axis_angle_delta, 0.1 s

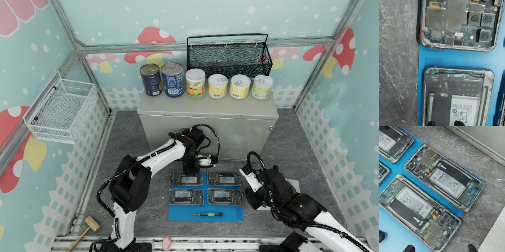R 206 -160 153, 54 37 -75, 57 -82 0, 41. L 321 40 65, 1 -20 -98, -100 -4 0, 14. Camera -91 35 908, 62 3 -78, 2 -100 -3

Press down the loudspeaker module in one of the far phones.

right rotation: -0.72 0.69 -0.09 0.1; gripper: 4.0
left position: -0.9 0.9 1.4; rotation: -0.09 0.01 -1.00 1.5; gripper: 0.1
